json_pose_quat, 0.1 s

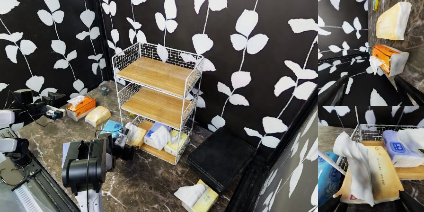R 379 -19 44, 87 16 -47, 19 -98 1, 83. L 286 396 147, 93 5 -37, -37 -2 -93, 95. Camera 7 -513 800, 59 49 -64, 64 -77 0
{"right": {"position": [0.379, -0.019, 0.044], "rotation": [0.046, -0.852, -0.083, -0.515], "gripper": 0.083}, "left": {"position": [0.286, 0.396, 0.147], "rotation": [0.407, -0.600, 0.570, -0.387], "gripper": 0.095}}

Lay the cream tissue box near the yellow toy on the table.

{"right": {"position": [0.374, -0.020, 0.050], "rotation": [0.045, -0.853, -0.084, -0.512], "gripper": 0.042}, "left": {"rotation": [0.407, -0.600, 0.569, -0.387]}}
